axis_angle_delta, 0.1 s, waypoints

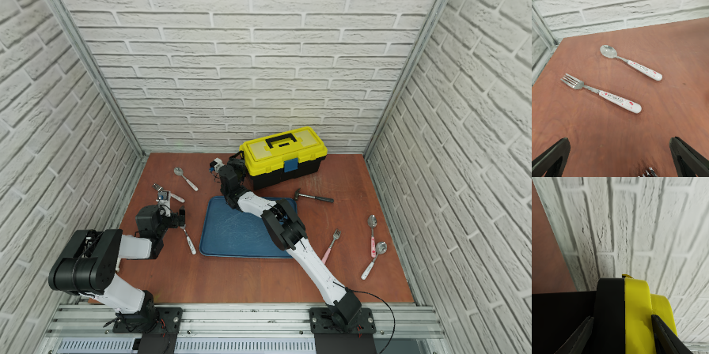R 592 41 135, 97 -23 -3, 3 -1 100, 53. L 380 318 68, 89 6 -46, 0 -99 -13, 90. Camera -121 -58 895, 62 -1 -78, 0 -100 1

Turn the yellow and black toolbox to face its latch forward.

right position: 0.0 -3.4 -0.6; rotation: -0.11 -0.06 -0.99 8.4; gripper: 9.1
left position: 0.0 0.0 0.0; gripper: 9.0
